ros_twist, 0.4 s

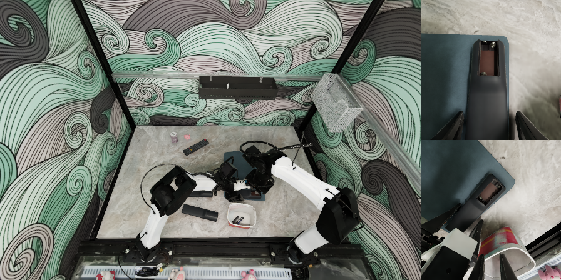R 231 -149 139, -2 1 -100, -73 -69 1, 18. L 264 -106 19, -2 -70 -71, -100 0 3, 57. Camera -119 64 901, 64 -1 -77, 1 -100 2

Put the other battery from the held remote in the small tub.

right_twist: {linear: {x: -0.001, y: 0.000, z: 0.000}, angular: {x: 0.00, y: 0.00, z: 0.00}}
right_gripper: {position: 0.018}
left_twist: {linear: {x: -0.001, y: -0.001, z: 0.000}, angular: {x: 0.02, y: 0.00, z: 0.01}}
left_gripper: {position: 0.057}
